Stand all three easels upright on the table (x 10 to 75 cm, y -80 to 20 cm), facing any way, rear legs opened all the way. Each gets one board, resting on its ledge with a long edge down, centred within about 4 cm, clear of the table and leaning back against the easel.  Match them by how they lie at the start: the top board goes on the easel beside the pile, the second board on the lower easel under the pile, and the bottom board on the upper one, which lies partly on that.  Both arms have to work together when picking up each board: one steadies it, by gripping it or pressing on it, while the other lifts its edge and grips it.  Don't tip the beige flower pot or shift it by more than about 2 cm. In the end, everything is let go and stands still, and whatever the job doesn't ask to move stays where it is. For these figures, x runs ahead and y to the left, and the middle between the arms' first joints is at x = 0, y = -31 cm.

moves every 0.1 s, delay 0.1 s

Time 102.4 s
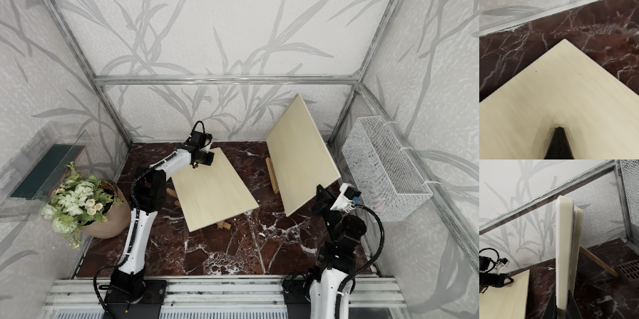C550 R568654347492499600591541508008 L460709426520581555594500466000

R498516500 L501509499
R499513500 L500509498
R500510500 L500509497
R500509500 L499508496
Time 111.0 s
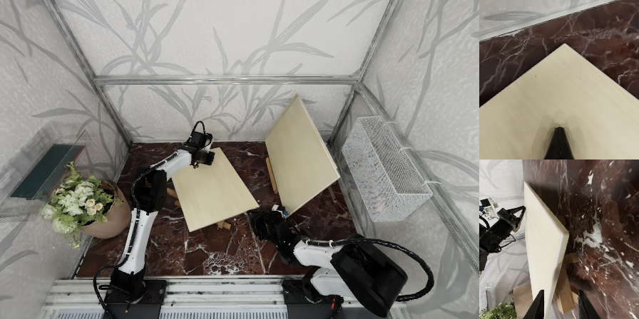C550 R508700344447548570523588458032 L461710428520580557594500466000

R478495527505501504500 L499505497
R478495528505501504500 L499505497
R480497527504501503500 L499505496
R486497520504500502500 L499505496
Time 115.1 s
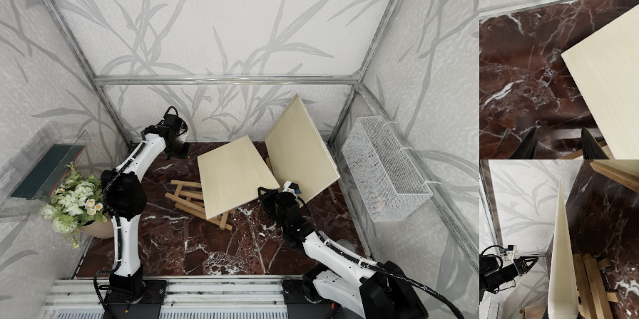C550 R520673357462532587532592480008 L436683410509591540598500480043

R521467489515495488493 L502496502
R519462489515493488493 L502496502
R518458491515492487493 L502496503
R515458493514491488493 L502498503
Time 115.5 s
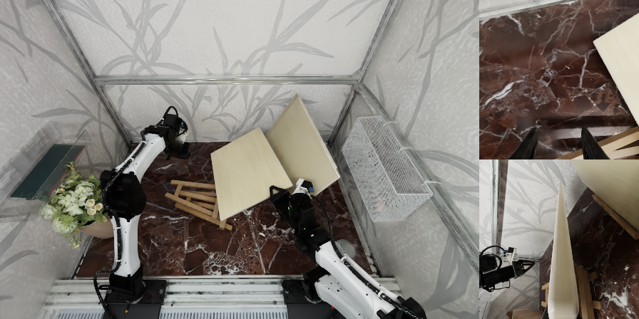C550 R530667354467530589546588487008 L436683410509591541598500479043

R514451494515491487493 L501500502
R514446495517490486493
R513448495516490486493
R516450494517490486493
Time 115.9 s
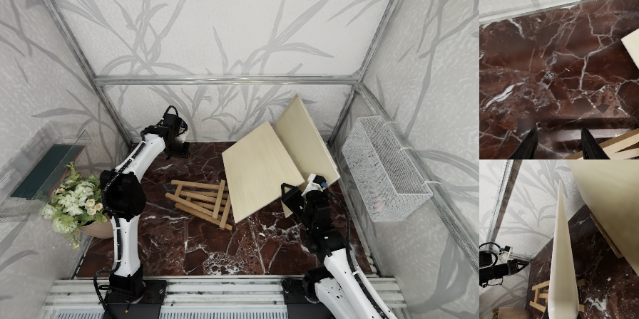C550 R540659353470530591559580493008 L436683411509590542598500479043

R517452492517490484493
R513457491516489486493
R515460489516490485493
R516462487517489484493
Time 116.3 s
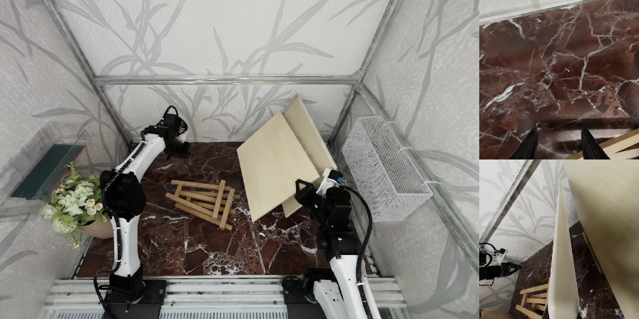C550 R551651351476528593571571497008 L436683411509590542598500479043

R506467489515488488493
R504468488515488488493
R500469488515487488493
R498471489514487489493
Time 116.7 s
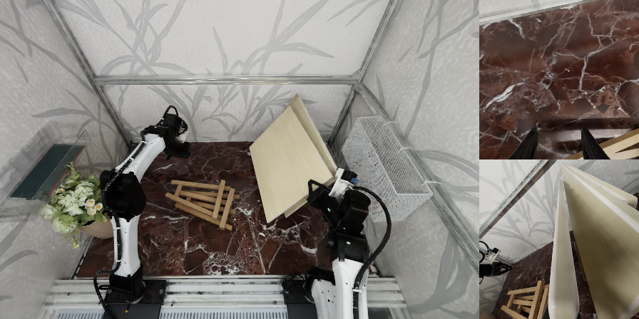C550 R560647347478526594578562501008 L436683411509590542598500479043

R499471489514489489493
R495472489514489489493
R493473489513488490493
R491475490512488492493
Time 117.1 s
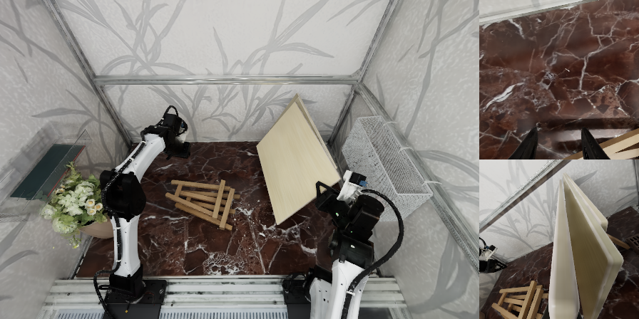C550 R565645344480522595584555505008 L436683411509590542598500479043

R491477492511489492493
R490478492510489493493
R490479492509490493493
R491479492509490493493
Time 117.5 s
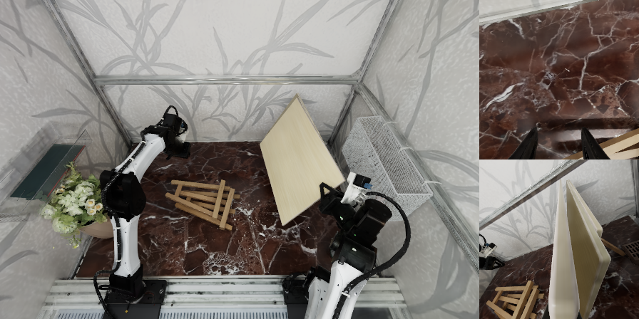C550 R567643341480519596587549508008 L436683411509590542598500479043

R491481493508491494493
R490483495507490495493
R488484497507490497493
R487484498506490498493
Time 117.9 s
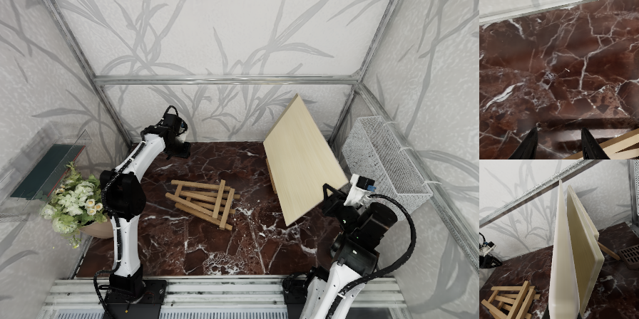C550 R568641340481517597589545509008 L436683411509590542598500479043

R487486499506491498493
R488486499506491498493
R489486499505492498493
R490487499505493498493
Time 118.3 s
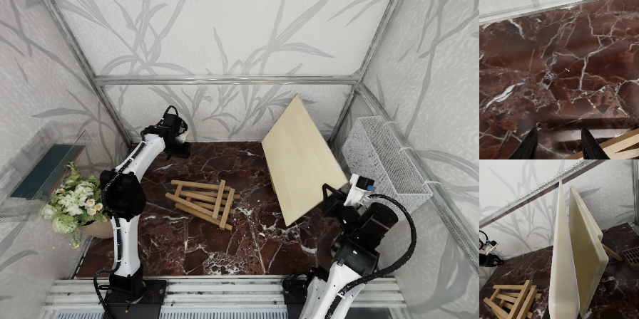C550 R567640339479516596589545512008 L436683411509590542598500479043

R492488500505494498493
R495493500503496499493
R497498501
R500501501
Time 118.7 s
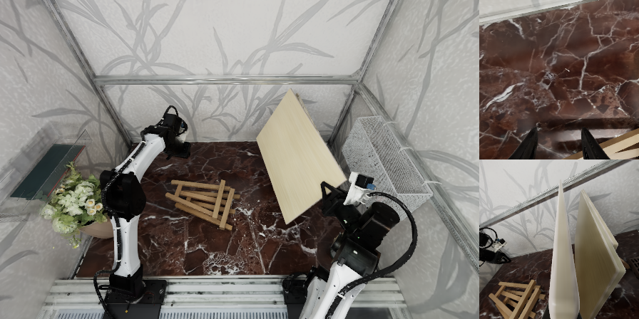C550 R565637339474512596589542519008 L436683411509590542598500479043

R501502501
R501502500
R501502500
R501502500
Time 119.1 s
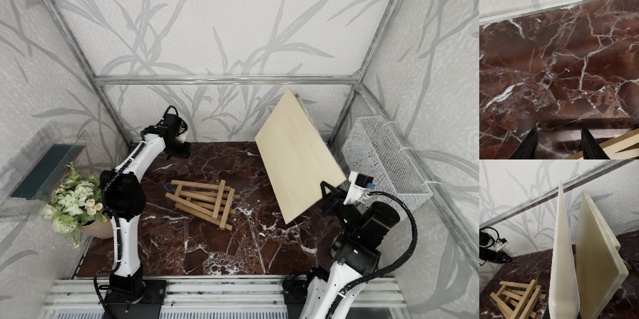C550 R564637339473512595589542520008 L436683411509590542598500479043

R501502500
R501502500
R501502500
R501502500
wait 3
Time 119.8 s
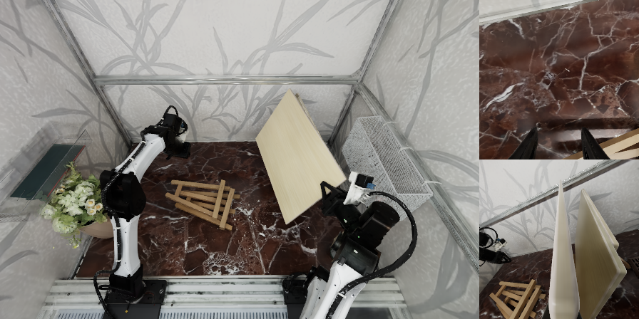C550 R565637339474513596589543519008 L436683411509590542598500479043

hold
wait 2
R507506501501505498493
R514513501501510496493
R514519501500510496493
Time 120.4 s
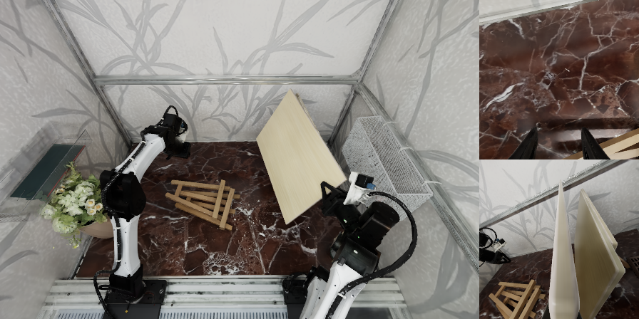C550 R565637339475513596589542517008 L436683411509590542598500479043

R513526502499508497493
R511524504499505498493
R511521506499504498493
R512516507500504498493
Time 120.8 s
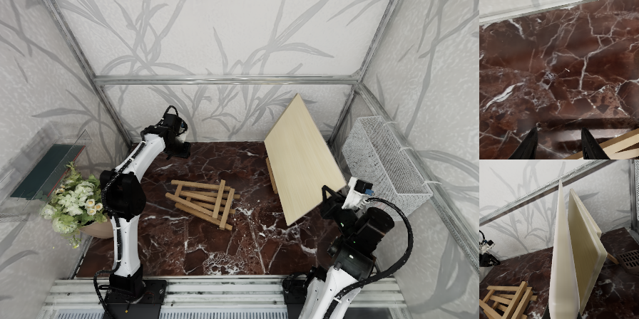C550 R567643339482514597590542510008 L436683411509590542598500479043

R513513507500504498493
R510514506501503498493
R506517505501502498493
R502518503
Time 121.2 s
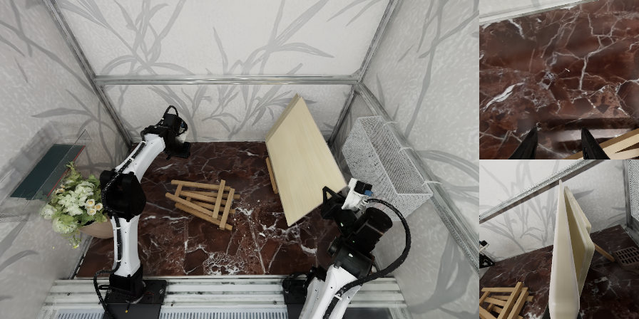C550 R569646340485516598591542508008 L436683411509590542598500479043

R500516502501502498493
R501512502501502498493
R501511502501502498493
R501511502501501498493
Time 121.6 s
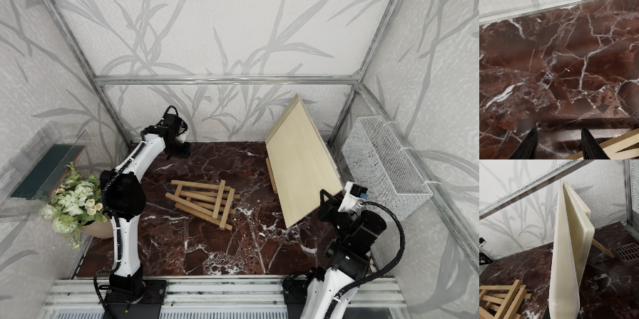C550 R568650340484516597591542508008 L436683411509590542598500479043

R501512502
R500513502501500499493
R501511502
R501511502
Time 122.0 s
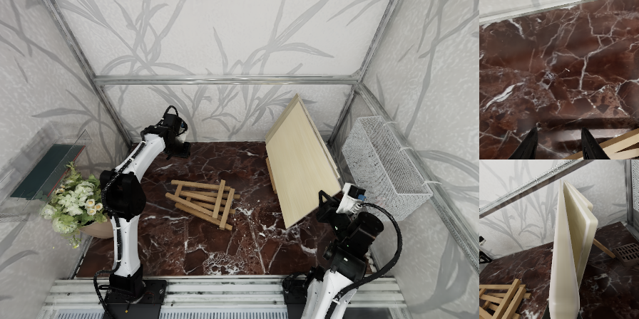C550 R567651340484515598591541508008 L436683411509590542598500479043

R501510502
R501510502
R502510502
R502510502
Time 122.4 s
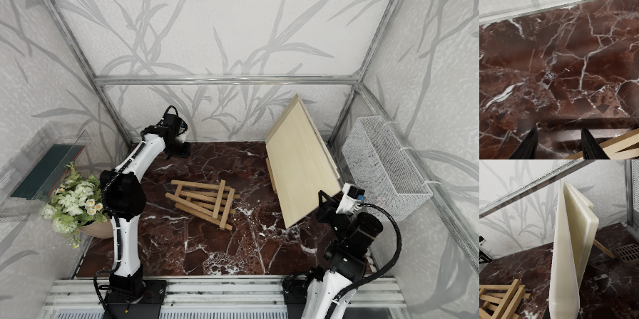C550 R567651340485515598591540508008 L436683411509590542598500479043

R501509501
R501508501
R501508500
R501507500
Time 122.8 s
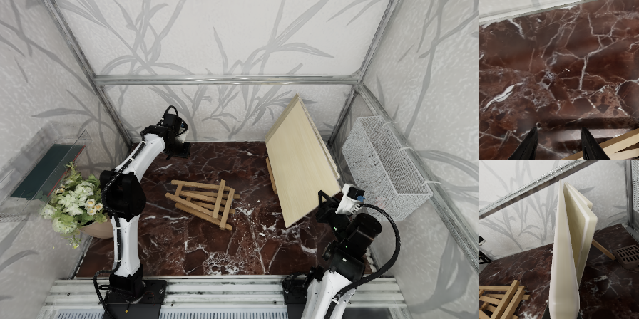C550 R567652340485514598591540509008 L436683411509590542598500479043

R501507500
R501507500
R500506500
R500506500
R501506500
R501506500
R500506500
R500506500
R500506500
R500506500
R500506500498500500525 L506502497500508499500
R501506500498500500525 L512504494500515499500
R502505500498500501519 L517505492501522498500
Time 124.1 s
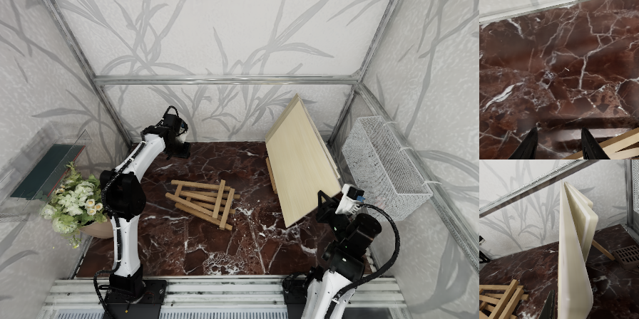C550 R568653340485514598592539509022 L437683410510591541597500476043

R503500500 L520502493503525497500
R497501487498499504500 L521500494505527497500
R491504474496498506500 L523499494506528496500
R489500469498499505500 L523500493507529496500
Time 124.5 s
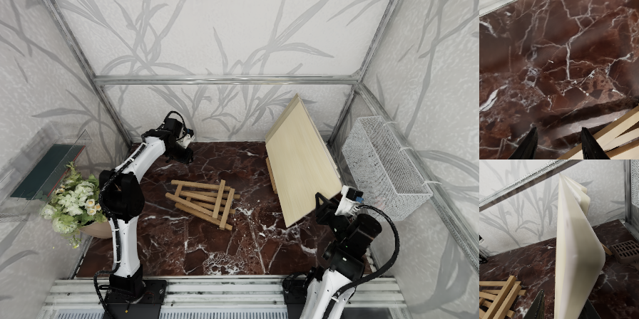C550 R568656339485517597592539507032 L441687406520591536590498456043

R488494471500498504500 L523501493507529495500
R497486478502503502500 L523501492507529495500
R506478482504507499500 L524501492507529495500
R502479488504505499500 L524501490508529495500
